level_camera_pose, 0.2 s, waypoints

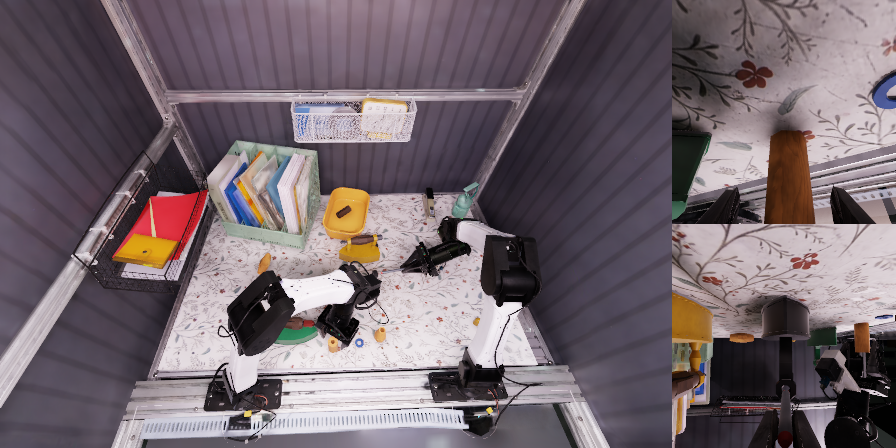R 221 781 447, -85 50 -16, 18 0 -98, 7. L -9 827 241, -18 93 -30, 86 1 -51, 56. Camera 883, 0 78 63, 100 0 0
R555695362415550484518500402007 L498707310482593470586501449056

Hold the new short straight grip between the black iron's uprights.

R555695362415550485518500402000 L498712309483594471586500449056
